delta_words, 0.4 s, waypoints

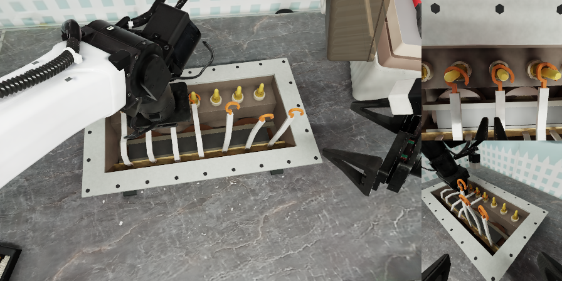R 204 357 185, -75 35 56, 60 1 80, 93. L -84 459 262, -2 96 27, 99 -2 14, 7. Camera 565, 1 91 42, 100 -1 0

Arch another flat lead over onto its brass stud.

R right 0 tipaway 0 L right 41 up 34 near 49 tipaway 26 tipleft 3 open 20
